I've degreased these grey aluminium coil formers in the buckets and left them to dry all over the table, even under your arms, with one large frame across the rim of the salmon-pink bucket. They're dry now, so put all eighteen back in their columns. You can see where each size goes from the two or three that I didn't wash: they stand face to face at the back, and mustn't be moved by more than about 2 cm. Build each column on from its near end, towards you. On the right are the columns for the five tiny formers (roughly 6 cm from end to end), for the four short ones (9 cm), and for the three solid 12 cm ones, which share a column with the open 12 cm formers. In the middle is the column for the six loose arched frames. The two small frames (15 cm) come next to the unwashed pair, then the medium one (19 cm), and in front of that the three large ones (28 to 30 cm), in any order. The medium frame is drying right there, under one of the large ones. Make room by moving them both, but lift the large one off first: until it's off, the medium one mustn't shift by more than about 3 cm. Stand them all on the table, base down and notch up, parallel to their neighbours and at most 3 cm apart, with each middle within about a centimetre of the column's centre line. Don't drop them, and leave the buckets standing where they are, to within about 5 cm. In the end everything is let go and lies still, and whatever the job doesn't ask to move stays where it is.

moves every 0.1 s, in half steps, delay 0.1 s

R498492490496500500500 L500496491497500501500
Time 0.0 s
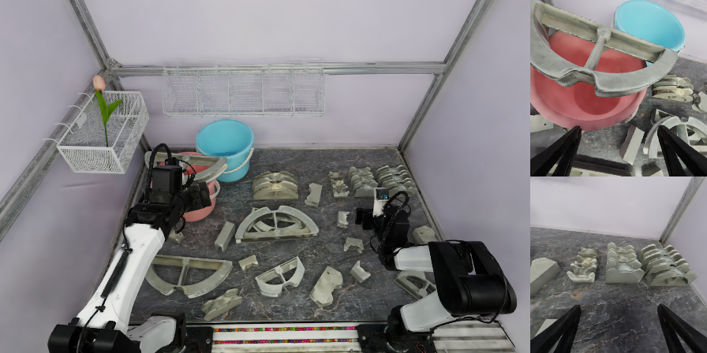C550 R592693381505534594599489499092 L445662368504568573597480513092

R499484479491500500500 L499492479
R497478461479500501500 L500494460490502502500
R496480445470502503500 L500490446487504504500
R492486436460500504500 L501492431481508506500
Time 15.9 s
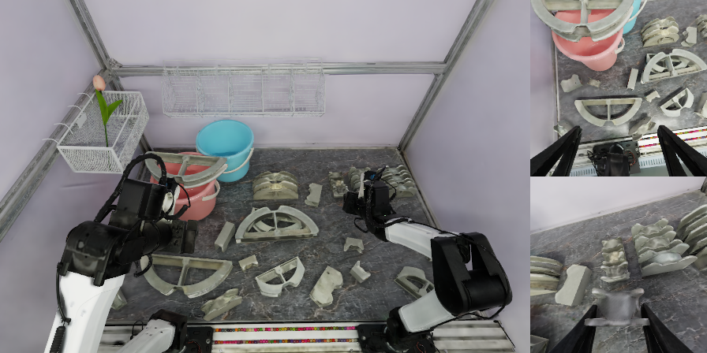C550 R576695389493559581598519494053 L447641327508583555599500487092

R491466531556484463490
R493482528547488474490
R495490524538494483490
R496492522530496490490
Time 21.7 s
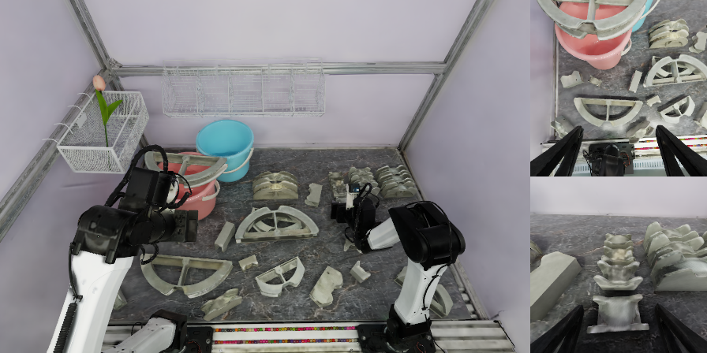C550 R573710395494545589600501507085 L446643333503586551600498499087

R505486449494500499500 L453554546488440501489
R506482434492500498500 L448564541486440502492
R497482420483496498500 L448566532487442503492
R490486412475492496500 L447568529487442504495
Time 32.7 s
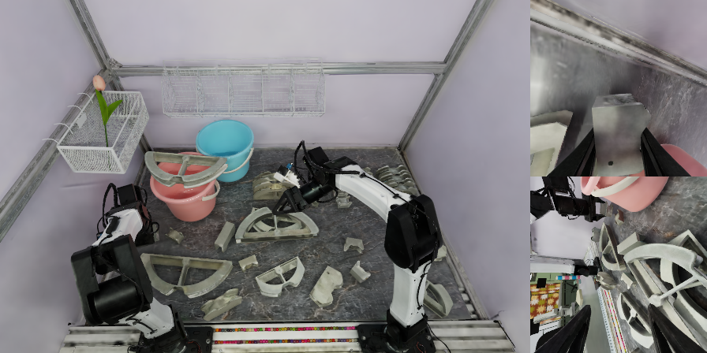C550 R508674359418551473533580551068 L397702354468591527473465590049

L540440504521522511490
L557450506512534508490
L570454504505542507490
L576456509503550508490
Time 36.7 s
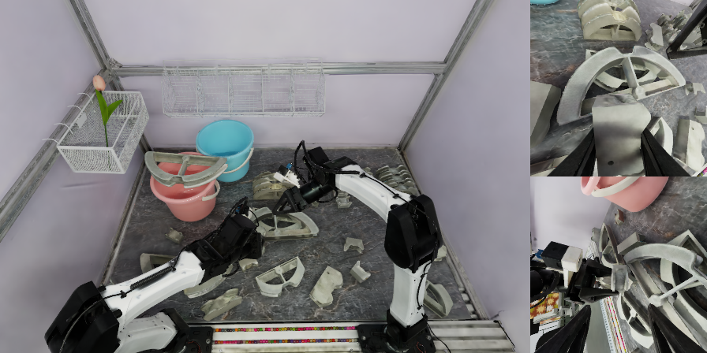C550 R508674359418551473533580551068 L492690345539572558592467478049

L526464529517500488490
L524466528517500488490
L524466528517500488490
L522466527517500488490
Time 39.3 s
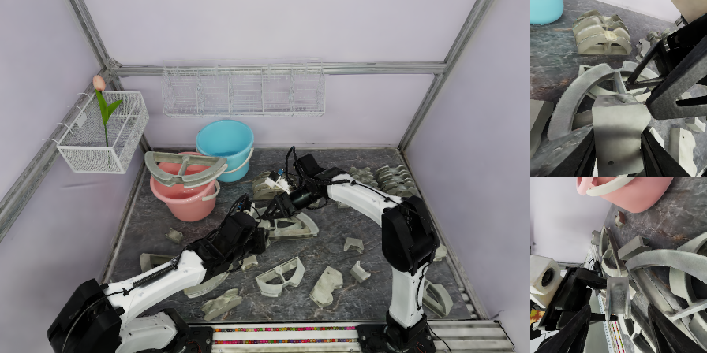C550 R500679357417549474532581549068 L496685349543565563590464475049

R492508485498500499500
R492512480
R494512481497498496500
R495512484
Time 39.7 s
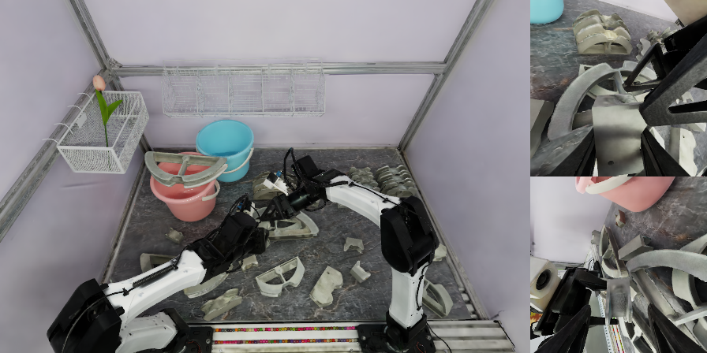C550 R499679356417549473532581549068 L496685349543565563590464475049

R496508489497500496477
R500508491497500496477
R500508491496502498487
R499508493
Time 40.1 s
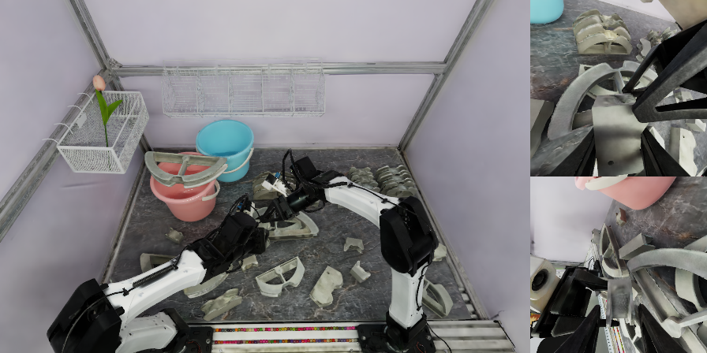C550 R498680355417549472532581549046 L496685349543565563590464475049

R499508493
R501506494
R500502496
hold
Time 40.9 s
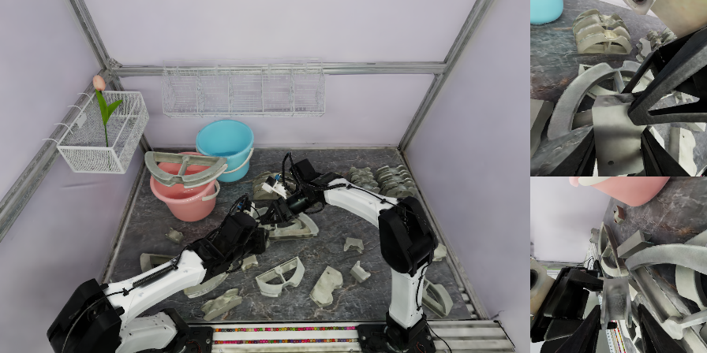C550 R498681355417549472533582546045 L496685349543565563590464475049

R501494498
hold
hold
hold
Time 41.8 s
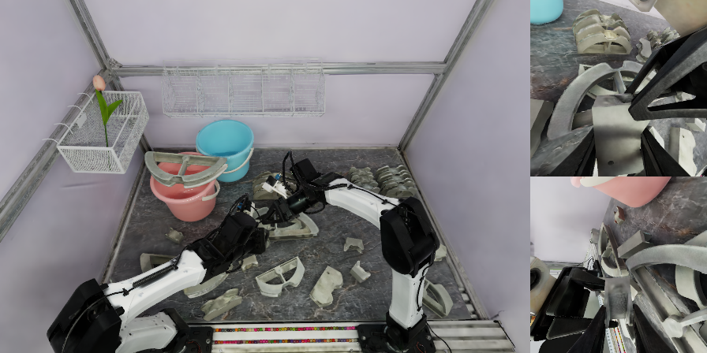C550 R498681354417549473533582547032 L496685349543565563590464475049

R495482497501496507469 L501500498500500500524
R495476497500496509490 L500500500500500500524
R495476497500496509490 L500500500502500501522
R493476496500496509490 L496510496
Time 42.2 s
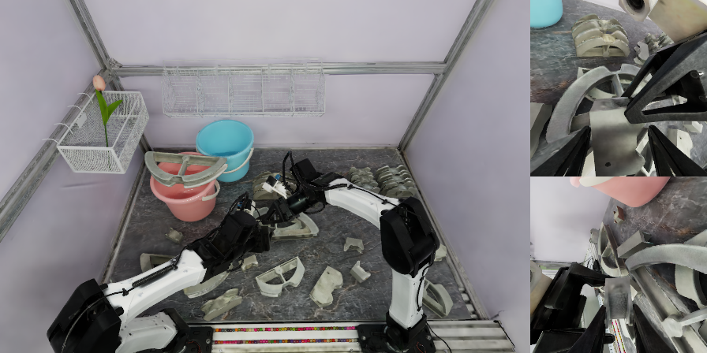C550 R498681354418550473534582547032 L497683350544563564589463475071

R494478499502496510490 L487510482496500504500
R495478502502496510490 L479502474495500506500
R502482510500496509490 L464494460493500510500
R507488517500496509490 L452496449490502515500
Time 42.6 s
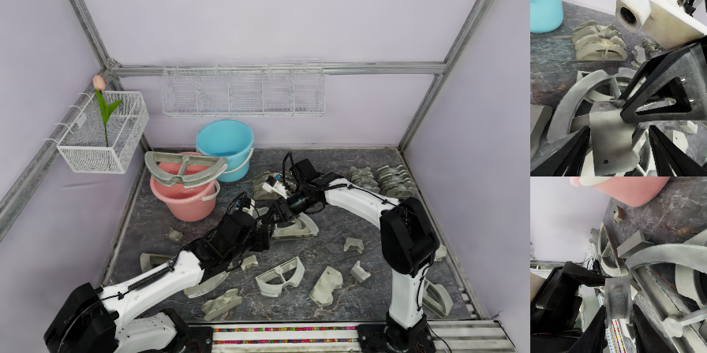C550 R498681354418550473534582547032 L496681349545561565589462474071

R512482521501496507490 L435508443482502527500
R512476526501496507490 L421518438478502536500
R532466534501494498490 L410524453476506544500
R554464536501492489490 L397528464476508548500
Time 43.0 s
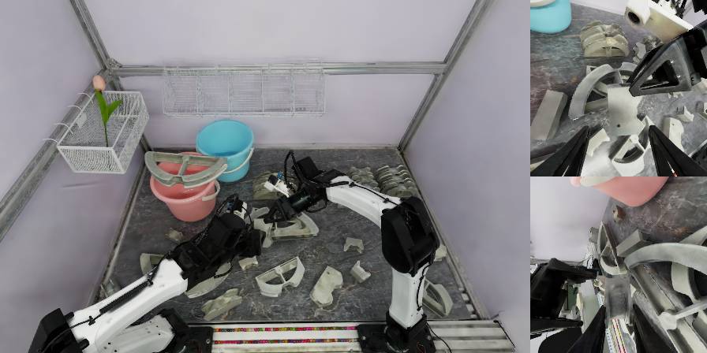C550 R500680356418551473534581548032 L489676342542565563590466474071

R570466539510490480490 L393528473474506547500
R581474538519490476490 L401528470471508544500
R587486528523488471490 L406526464469510540500
R589496522528486467490 L410524462468510538500
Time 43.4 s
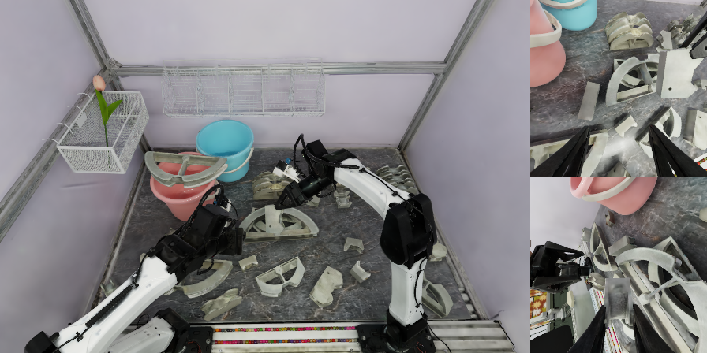C550 R510673364424561477540572557032 L474675342528576559596481478071

R592502517530484463490 L412522456468510533500
R594502513530482462490 L417520452468510529500
R596498510530480462490 L420520451466508523500
R597492506533478461490 L422518450468506520500
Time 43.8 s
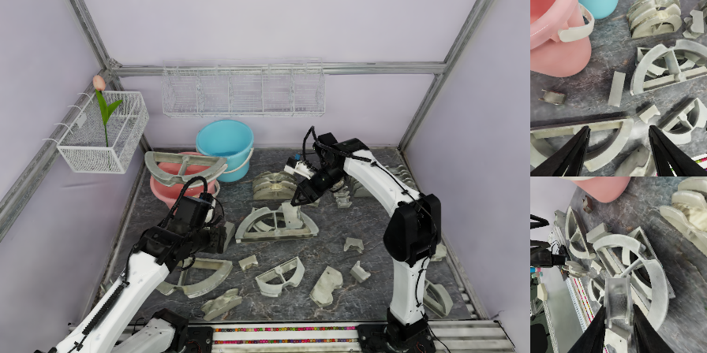C550 R523674368438577484549553570032 L460675341517584552598492481071

R599486503533476461490 L425516449470504516500
R602478502534474459490 L428518446470502512500
R604480503530472459490 L429516445472498506500
R605486505527472455490 L431516445474496503500
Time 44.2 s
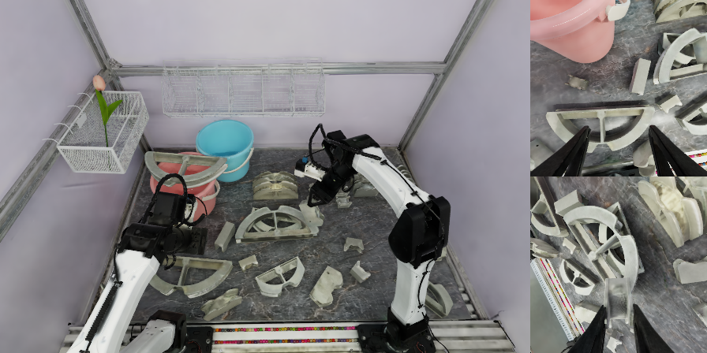C550 R537675369457590491549531581032 L446674337508589545599497487071

R605492510523470453490 L434516445478494500500
R605494514521468453490 L437518446481494497500
R605494519517468453490 L440520445485490495500
R606494522515468452490 L444522447487488494500
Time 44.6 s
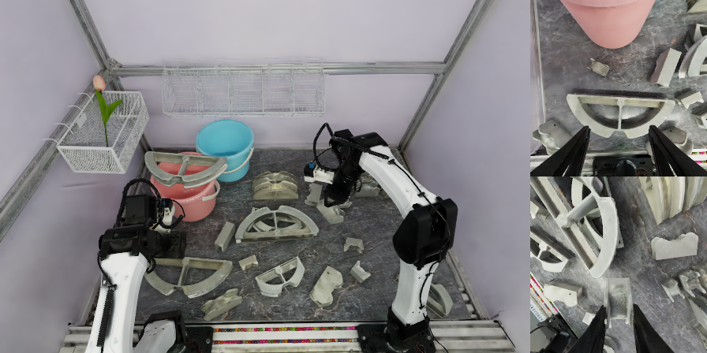C550 R551677371479598497543512590032 L432675332502591541600499499071

R604498530513466451490 L443526449492486494500
R603504536511466447490 L445532450495484493500
R599512543506466447490 L446540446497482492500
R598520549503466445490 L448542447499482493500
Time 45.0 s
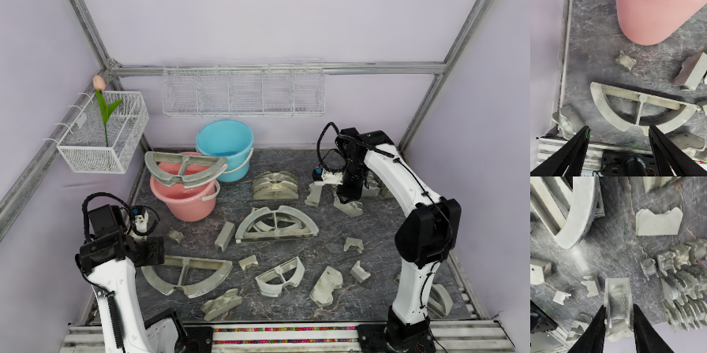C550 R564677375501600504530496595032 L418675327494591542599499515071

R597532553496466445490 L453542447503480495500
R597534553495466444490 L454542448504480496500
R596530555493468443490 L460544446506478496500
R594524554493468443490 L461544445506478496500
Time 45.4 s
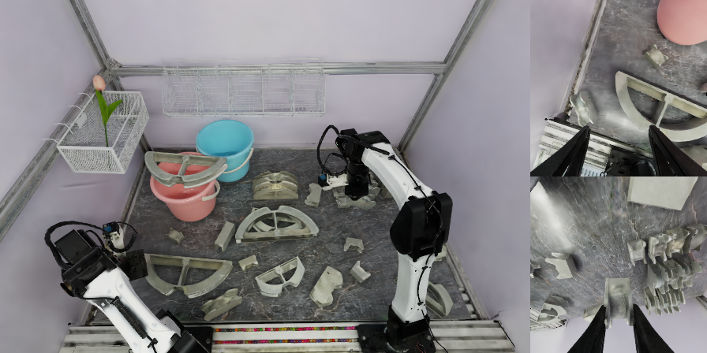C550 R574682382522597505513492599032 L406679318484589542594501534071

R592524553492470445490 L467546441507478499500
R588524548488472447490 L472544444507478499500
R572516536490480457490 L491536464506488496500
R556522530494486468490 L496536473506490496500
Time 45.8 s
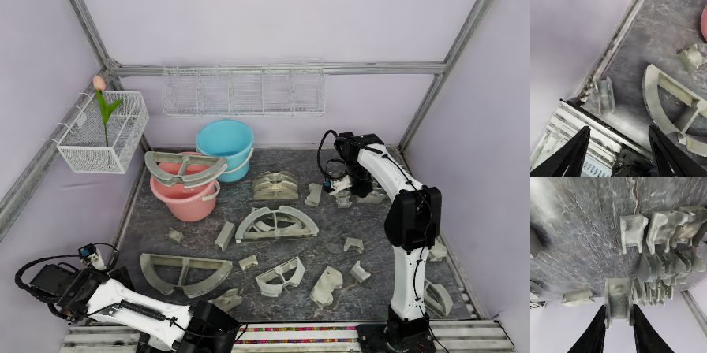C550 R584687388540591506498494600032 L397683306472587540585503553071

R544524524495492475490 L497538479504490496500
R537532521495494479490 L497544474505486494500
R535538515492496480490 L501540480504490493500
R532540507490498484490 L507538490504494491500
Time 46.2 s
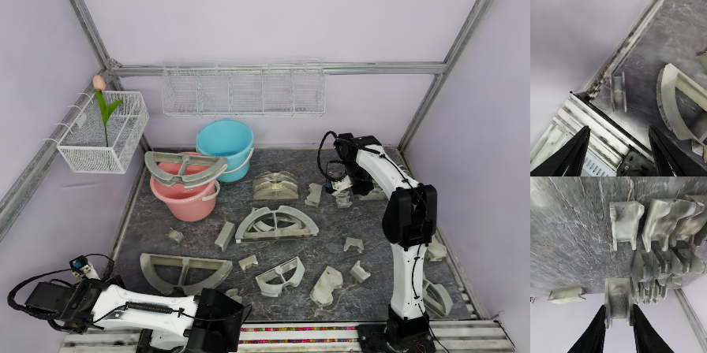C550 R586690392545589509494493600032 L394686301465585538579506561071

R530536502490500484490 L513538500505498489500
R530532499489502486490 L516540504504500487500
R529530496489502486490 L518540504504500487500
R530530495489502486490 L517538506503498486500
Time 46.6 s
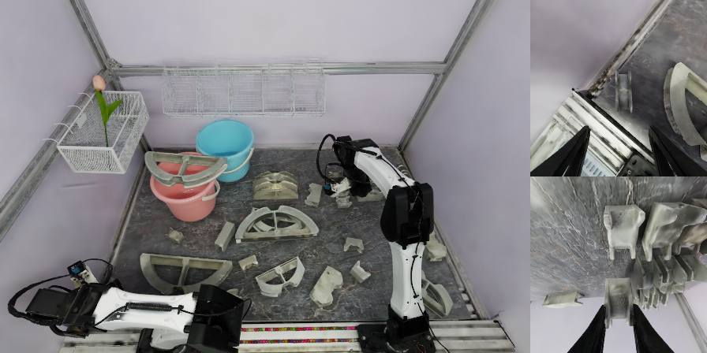C550 R586694394545589509493494600032 L392688300463585537578506563071

R528530494488502487490 L518540504504498484500
R528528494488502487490 L519540503504496484500
R528526494488502487490 L521536504502498483500
R526520493488502487490 L523532503502498483500
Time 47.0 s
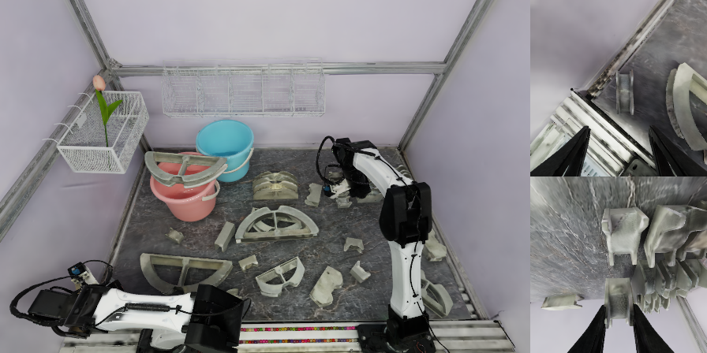C550 R586697394545589508493495600032 L392690300463585537577505564071

R527516491490502488490 L521528502501500485500
R527514491490502488490 L521528502501500485500
R526512493490502488490 L523528503501500485500
R527512491490502488490 L523528503501500485500
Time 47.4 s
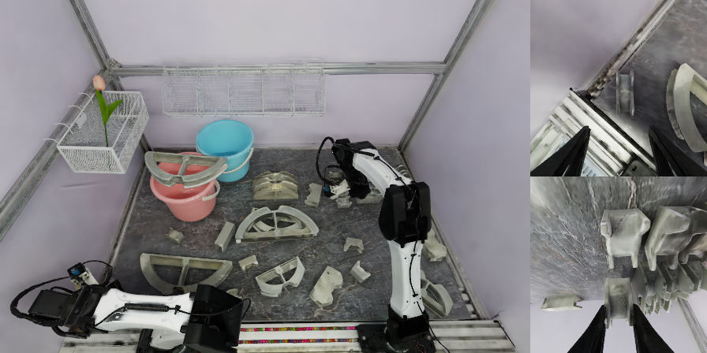C550 R587697394545589507494495600032 L392691300463585537576505564071

R524510492490502488490 L521524502502500487500
R519502494494500490490 L515514501500500491500
R511494496497500492490 L511508501501500494500
R504488500 L508504502
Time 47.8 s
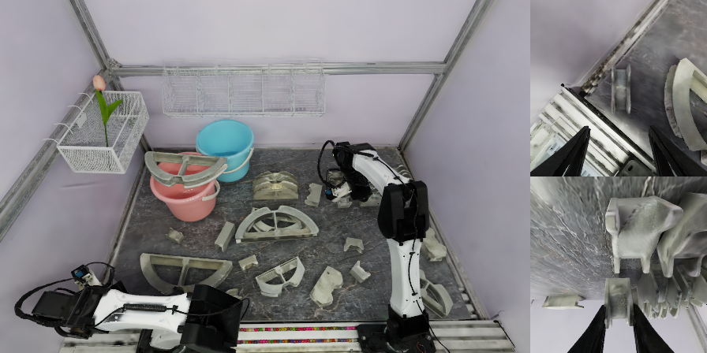C550 R589700393549587502495500600032 L394694300467587537576501565071

R501490503 L506502501
R498492504 L504500502
R496496503
hold
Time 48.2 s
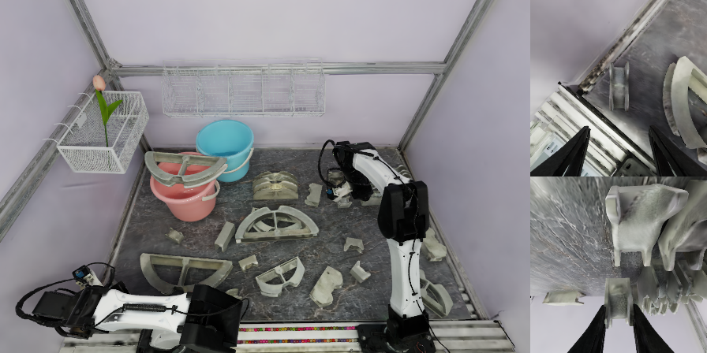C550 R590699393550586503495500600032 L394694300468587537576500565071

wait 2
R496510503501500503490 L491512504501500503500
R496518504503500504490 L481524506500500504500
R496524507 L474532512501498507500
R496530509 L467528513500498509500
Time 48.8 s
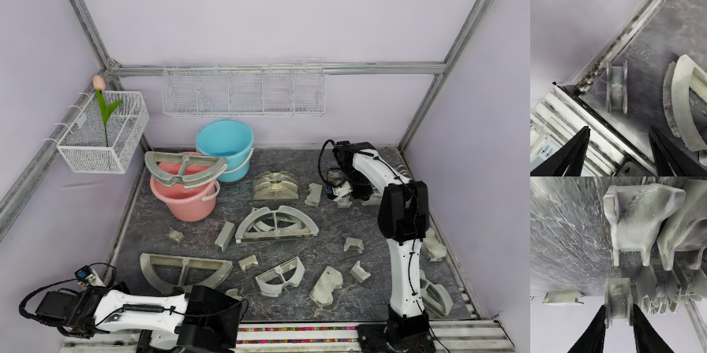C550 R590699393550586503495500600032 L395696301469587538576499564071

R495534506 L465520512501496512500
R496536504 L463514506498494513500
R496532503 L468510502498494513500
R496528498 L475508501497496510500
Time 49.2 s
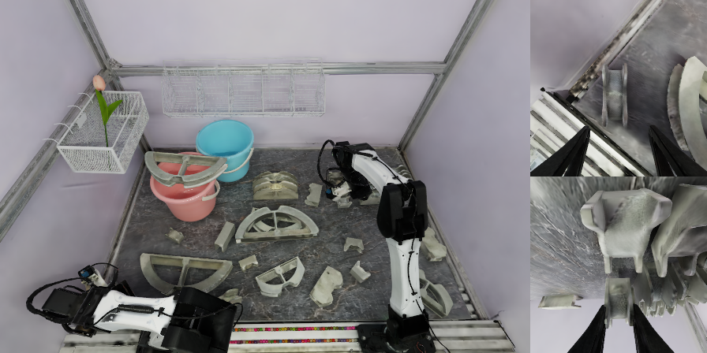C550 R590701395550586505495498600032 L393702304470587539577498564071

R497526496 L482508500496498507500
R496526494 L488510501496500504500
R496526494496500503490 L491514500496500503500
R497524496 L490512497
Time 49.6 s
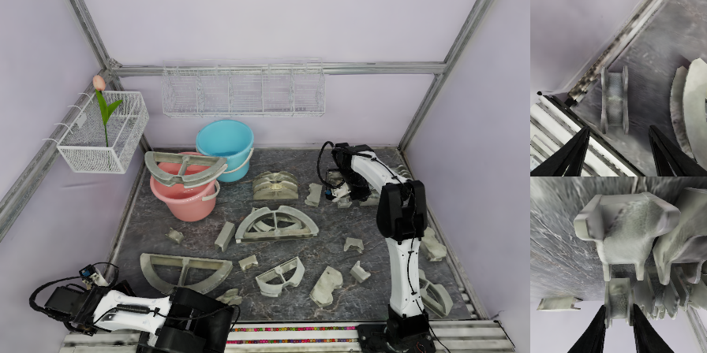C550 R590702395550586504495498600032 L392703305469587539577498564071

R497520496 L488506496496498503474
R496520498 L487500498497498505474
R496520498 L486498497497498505485
R497520496 L487496496496498507500
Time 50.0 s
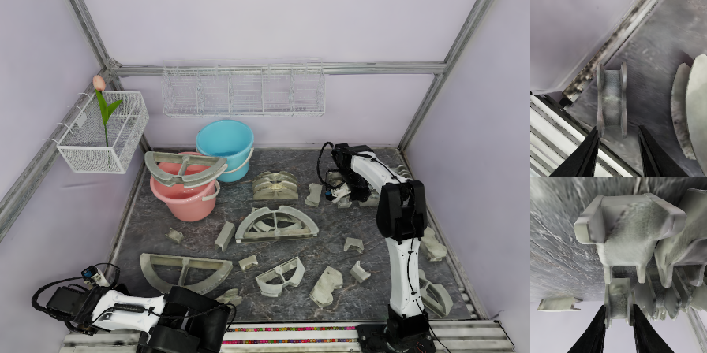C550 R590703395550586504495499600032 L393706305472588539577496563046

R496518498 L487496496496498507500
R496516496 L489498495497498505500
R497512496 L493498496
R496508498 L496498498
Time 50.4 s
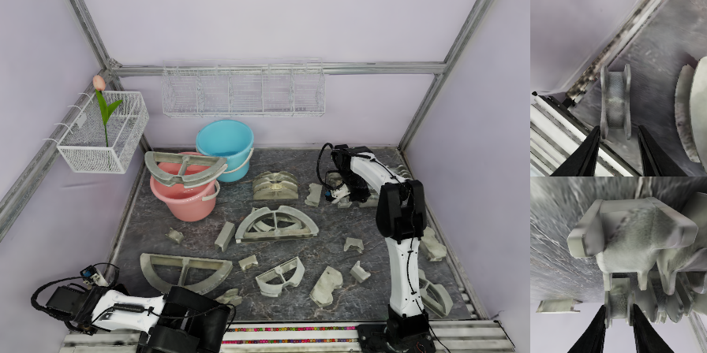C550 R590705394550586504495499600032 L392705305470587538577499564046

R496504498
hold
hold
hold
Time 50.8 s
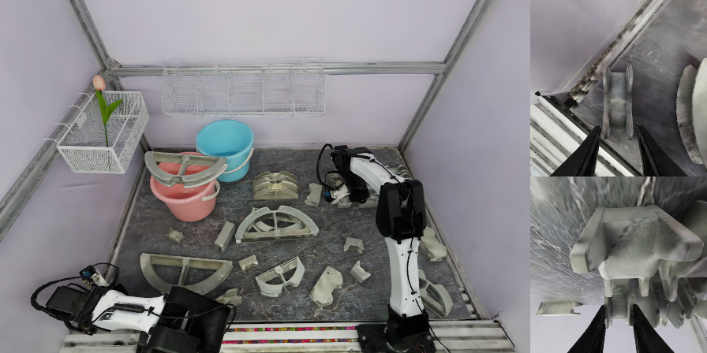C550 R589705394549587503495499600032 L391705304469587538577499564046

hold
hold
R500500500498500499514 L500500500500500500460
R500502500498500499509 L500500500500500500460
R500502500498500499508 L496496503501500503470
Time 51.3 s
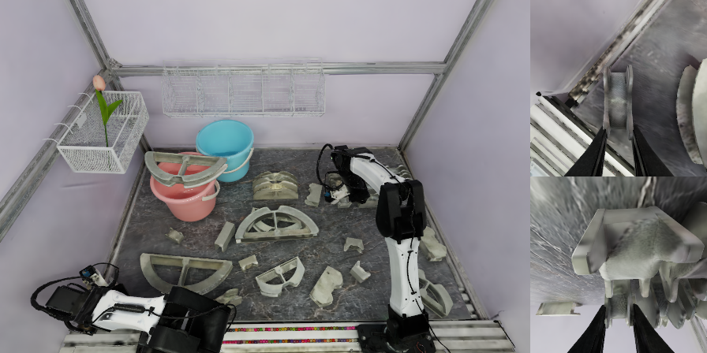C550 R589706394549587503495499600032 L391705304469587538577500564031

L490490506504502504470
R492492498 L487472509505502507470
R485482499 L481454511506502510490
R475460492499504502500 L491428518505506507490
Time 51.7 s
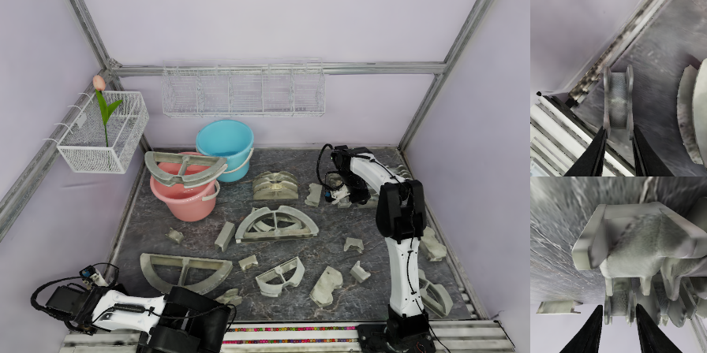C550 R590705394550587503495500600041 L391705304469587537577500564031

R468446484498506504500 L498404521504508504490
R458446468500518509500 L511396537501514503490
R455452455501528512500 L530404547499520497490
R462466452506540519500 L543428553496526496490
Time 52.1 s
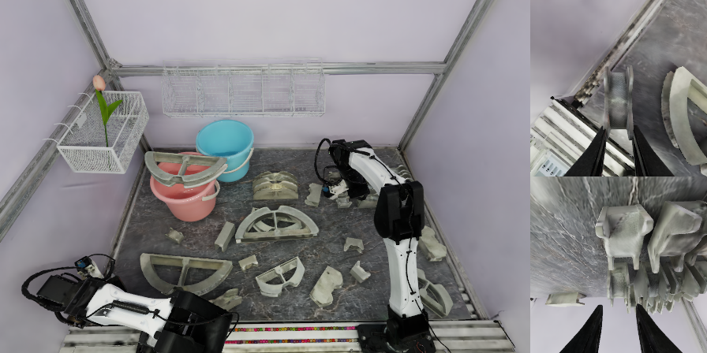C550 R586698393549587502498499600041 L392694308471588539580500560031

R466472456511548523500 L546442552496528496490
R470474462516550526505 L547450553496530498490
R471470463519552525505 L546450555496532500490
R476472463517552524506 L551448555496534503490
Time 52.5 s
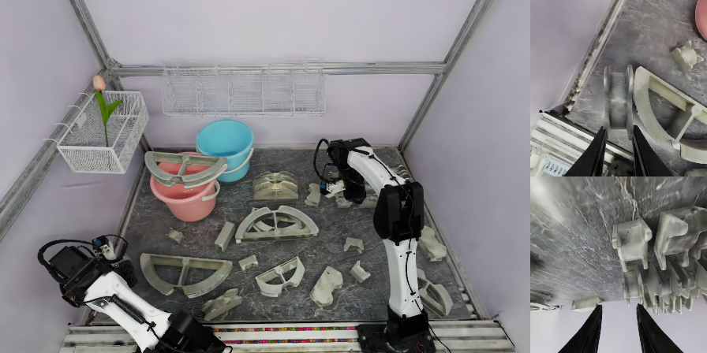C550 R583696388543590496517496598043 L402688316482590539590499544031

R477476466515552523500 L554448554498534504490
R476480468513552524505 L556450548498534504490
R479482467511554523500 L560452546498534504490
R480480468511554523500 L561452544499534506490
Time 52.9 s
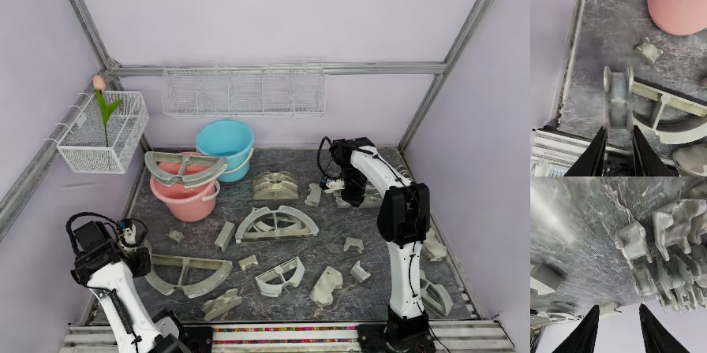C550 R580695385535594494538492592050 L413683324492592538598500522031

R480478468511556523500 L563452543499534506490
R479478470509556522505 L564452541501534507490
R477478470509556522505 L564452541504534506490
R477480470507554521505 L563454543505532507490
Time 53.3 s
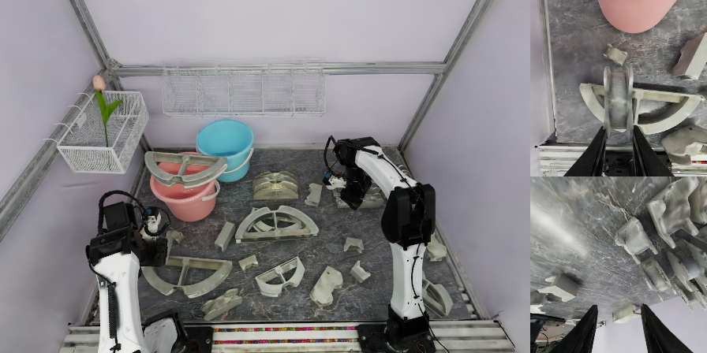C550 R579694381528596491557492582053 L424680329499593536600501501031

R478480469505554521500 L565454544508530506490
R478476473505554521500 L565454548511530505490
R478476473505554521500 L566454551513528504490
R477476475505552521505 L568456552514526503490
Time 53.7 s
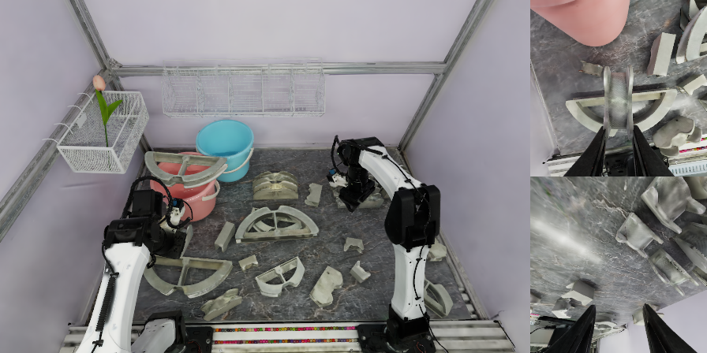C550 R578693378518598487576495564057 L438676334505594534597503477031

R478476473504552520505 L572456554516524504490
R476476477504552520505 L574458553517524502490
R476476477501554521500 L578458555518522500490
R476476477499554520500 L579460553519520498490
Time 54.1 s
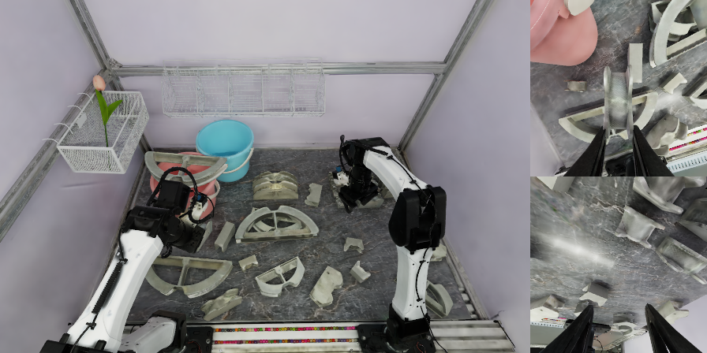C550 R576692375509598485589499546063 L450674338510594532592504460031

R476474477499554520500 L583460553520520496490
R474474476499554520500 L585464549520520496490
R474472476497554519500 L588464548519518494490
R473470478497554519500 L591466546520518492490
